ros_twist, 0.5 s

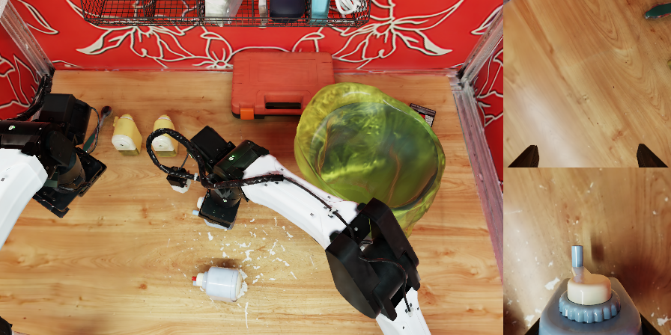R 319 73 69, 6 30 -95, 97 -25 -2, 58. L 313 334 165, 15 28 -95, 86 -50 -1, 70. Camera 12 -24 838, 46 3 -89, 2 -100 -2

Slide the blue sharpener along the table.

right_twist: {linear: {x: -0.019, y: 0.043, z: -0.045}, angular: {x: -0.03, y: 0.04, z: -0.08}}
right_gripper: {position: 0.017}
left_twist: {linear: {x: 0.000, y: 0.000, z: 0.000}, angular: {x: 0.00, y: 0.00, z: 0.00}}
left_gripper: {position: 0.070}
